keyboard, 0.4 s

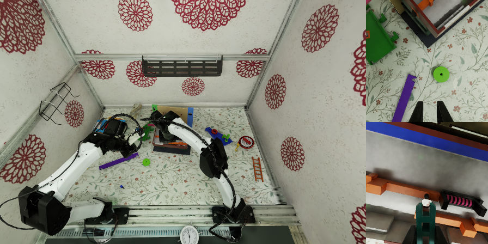R -73 731 479, 1 96 28, 99 -4 10, 17. L -254 700 407, 29 88 37, 68 9 -73, 15. Camera 879, 0 77 64, 100 0 0

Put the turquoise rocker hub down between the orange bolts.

R> d1 f11 w3 x17 L> x1
